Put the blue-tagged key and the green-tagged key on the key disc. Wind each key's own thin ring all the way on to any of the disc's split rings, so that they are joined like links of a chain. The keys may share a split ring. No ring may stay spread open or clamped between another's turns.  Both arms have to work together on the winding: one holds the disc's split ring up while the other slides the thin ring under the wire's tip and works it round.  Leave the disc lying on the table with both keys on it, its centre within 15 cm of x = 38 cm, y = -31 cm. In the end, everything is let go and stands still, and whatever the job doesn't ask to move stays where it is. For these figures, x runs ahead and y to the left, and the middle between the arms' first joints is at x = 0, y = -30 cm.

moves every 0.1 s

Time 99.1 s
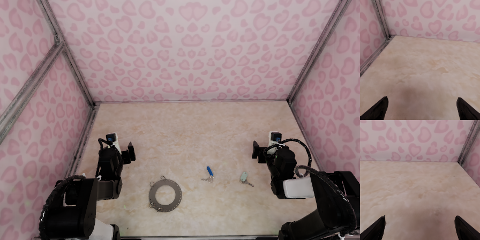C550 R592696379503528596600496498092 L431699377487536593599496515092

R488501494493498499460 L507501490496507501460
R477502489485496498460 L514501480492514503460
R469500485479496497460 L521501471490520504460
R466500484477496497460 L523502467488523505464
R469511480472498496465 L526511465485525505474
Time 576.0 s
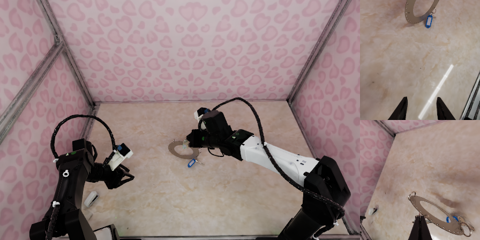C550 R506674371439562549579552532001 L450689336561575527562476425039

L499502495495501500500
L499502495495500499500
L499502495495500499500
L499501496496500499500
L500500497
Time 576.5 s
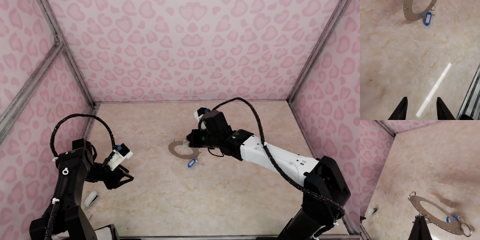C550 R506674371439562549579552532001 L450690335561575524561474426039

hold
hold
hold
hold
hold
R503487506503496496499
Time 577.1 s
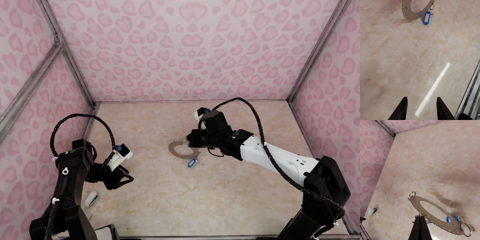C550 R506674371439562549579552533001 L450689335562575523561472426039

R506474513507492492499
R510467523509488490499
R517466531511487490499
R519478527508488490499
R520491525506487489499
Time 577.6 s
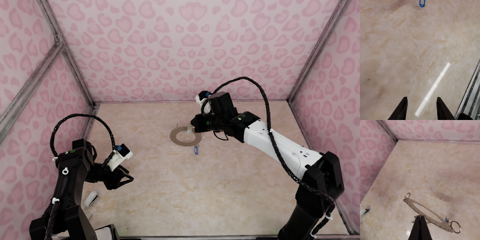C550 R511663383440562551580539546001 L450689335562575523561472426039

R518497525506486488499
R517496525506486490499
R517497527508485489499
R516498528509483489499
R511504522510481488499
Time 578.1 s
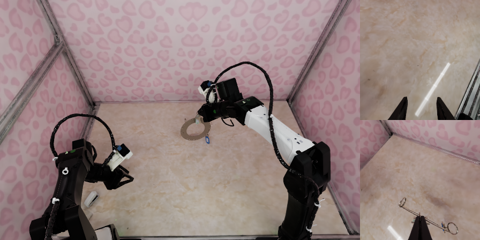C550 R519663397442566548576523560001 L450689335562575523561473426039

R508510516511481487499
R502517501511481486499
R497519493511481487499
R494523485508486491499
R493528480505490495499
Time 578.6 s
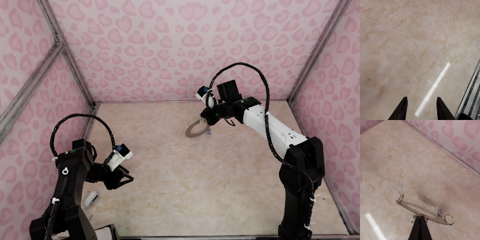C550 R521675398445572543566505575001 L450689335562575523561473426039

R490523476505494499499
R488508477507497502499
R488493482509499504499
R490496483506500503499
R490497476504501503499
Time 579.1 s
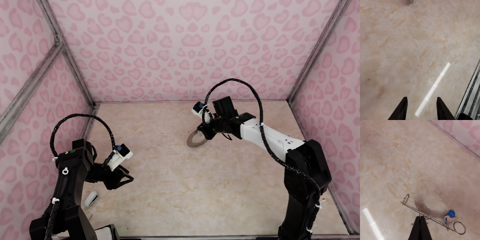C550 R518683389443570543562501579001 L450689335562575523561473426039

R490499466502502502499
R489503458
R488507456
R490511461500503502499
R492513464501504502499
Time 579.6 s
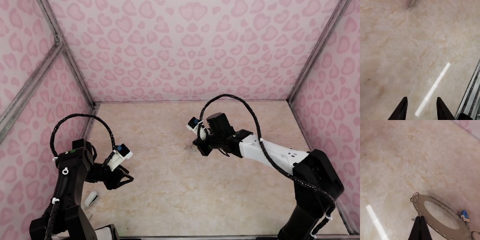C550 R513689372443571541559501580001 L450689335562575523561473426039

R492515469501504503499
R491513472503504504499
R490512475504504505499
R490513477504504505499
R489514480504504505499
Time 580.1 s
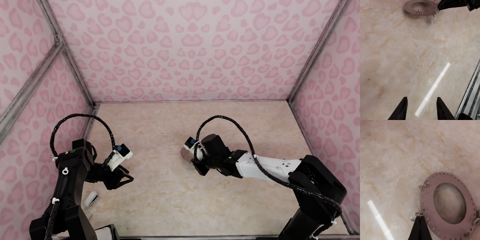C550 R510702359445573540559501580001 L450689335562575523561473426039

R489513483504504506499
R491506490503504506499
R494508497503504505499
R496510502502504504499
R498512501501504503499
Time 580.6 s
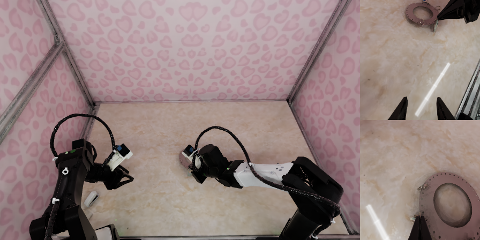C550 R508707355443569544561500580001 L450689335562575523561473426039

R499515501500503502499
R501516500
R501517500
R502512501
R501509501
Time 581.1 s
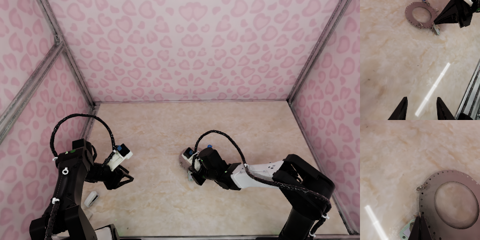C550 R508712356443569544561500579001 L450689335562575523561473426039

R501508500
R501510498
R501512498
R502510498
R502508498
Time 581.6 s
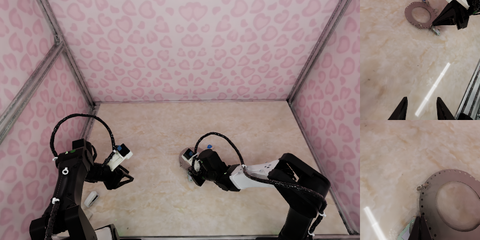C550 R507714356442568545561500579001 L450689335562575523561473426039

R503506498
R503505498
R503506498498502500499
R503506497498502500499
R503506498498502500499
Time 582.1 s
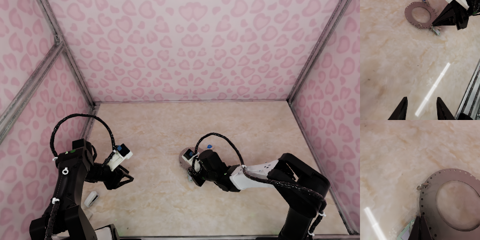C550 R508715356442568545561500579001 L450689335562575523561473426039

R503504498
R501502500
hold
hold
hold
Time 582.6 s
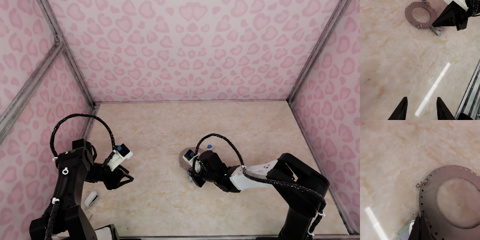C550 R508715356443569545562501578001 L450689335562575523561473426039

R501501499
R502503497
R503504496
R503505495
R504507493
R505508492
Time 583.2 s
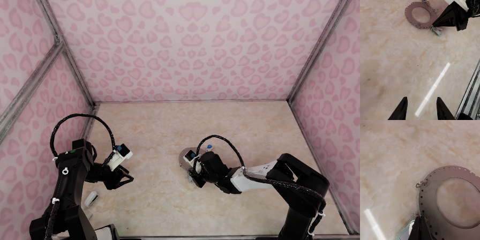C550 R508716355441567546563501578001 L450689335562575523561473426039

R505508493498500498499
R504508493498499497499
R504508493497499497499
R504508493497499496499
R504508493497499496499
R504508493497499497499
R504508493497499497499
R504508493497499497499
R504508493497499497499
R504508494497499497499
R505508494497500497499
R505507495498500497499
R505506496498500497499
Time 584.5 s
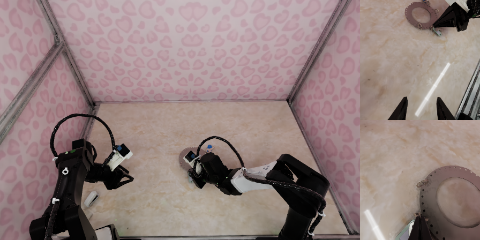C550 R508716355441566546562501578001 L450689335562575523561473426039

R504506496498500497517
R504506497498500498517
R504505498498500498512
R496494506502500502500
R496494505502500502500
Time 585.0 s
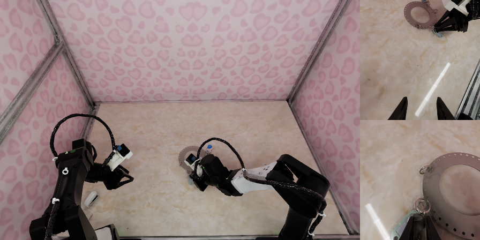C550 R510719352444571543562501578017 L450689335562575523561473426039

R496494505502500502500
R500489502502500502500
R503484499
R507479496
R509475495502500503500
R515459495502500502523
R520446494501499501523
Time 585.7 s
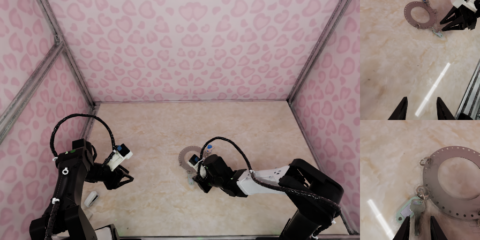C550 R515714348446573542562501578033 L450689335562575523561473426039

R526440492500498499512
R529443491499498498500
R529454489498497496500
R529462487496496495500
R523472489497496496500
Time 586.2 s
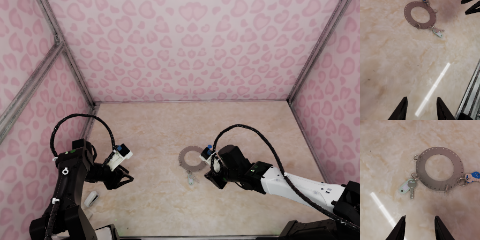C550 R527697344451578538562501578039 L450689335562575523561473426039

R516477492498497498500
R508481495500497500500
R505480499502497502500
R502477503503497504500
R500474505505498505500
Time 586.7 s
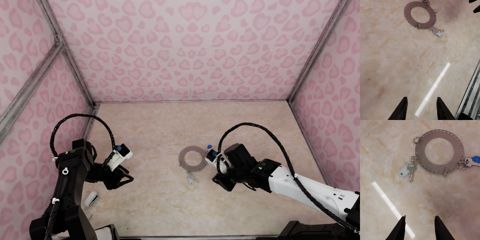C550 R534697340456584532561502579039 L450689335562575523561473426039

R499473505505498505500
R497474506506498505500
R495475508506498506500
R493477509506498506500
R492477509506498507500
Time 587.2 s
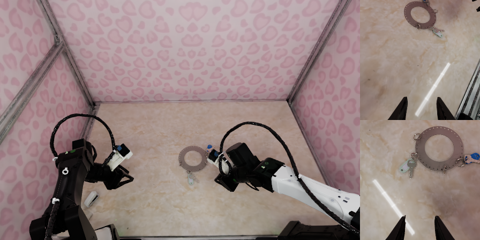C550 R535696339457585530561502579039 L450689335562575523561473426039

R492477510507499507500
R492477511507499507500
R492480510507499506500
R493485508505499505500
R495492505503499503500
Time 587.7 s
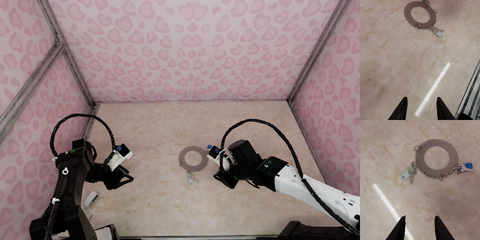C550 R534691341452581534560502580039 L450689335562575523561473426039

R497497503
R499499502
hold
hold
hold
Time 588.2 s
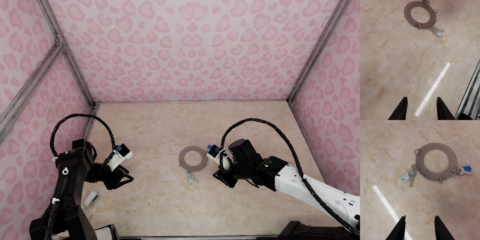C550 R533690341451580535559501580039 L450689335562575523561473426039

hold
hold
hold
hold
hold
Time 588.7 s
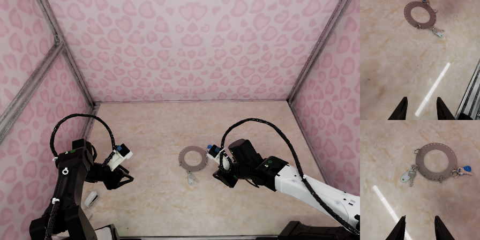C550 R533690341451580535559501580039 L450689335562575523561473426039

hold
hold
hold
hold
hold
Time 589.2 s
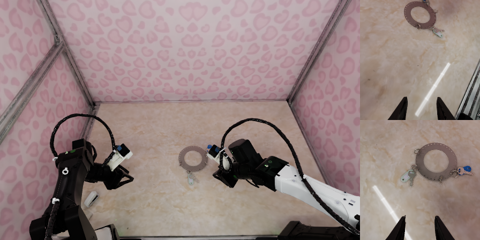C550 R533690341451580535559501580039 L450689335562575523561473426039

done
